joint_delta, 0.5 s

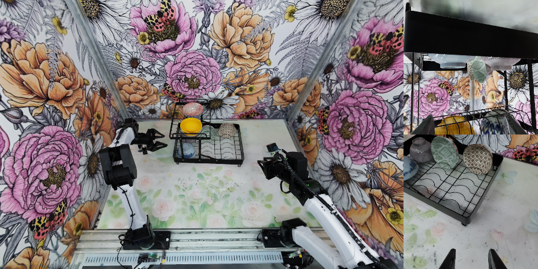R joints 10 48 37 -22 -13 -9, 283 -220 204, 77 35 -54, 42 -91 0, 31. L joints 15 122 97 -56 60 -99, 453 271 147, 29 -81 -50, 95 32 2, 64. Camera -129 70 892, 64 -1 -77, -1 -100 0

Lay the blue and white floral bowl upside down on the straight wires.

R500500500500500500501 L522482490498521485501
